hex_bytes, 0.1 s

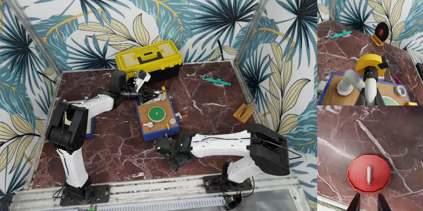R 66 843 249, -8 99 11, 86 1 50, 26. L -26 706 525, 96 25 14, 23 -37 -90, 13. Camera 882, -1 84 55, 100 1 0

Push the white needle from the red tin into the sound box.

7FE7FF81C800801809BB6800800800800800800FFF
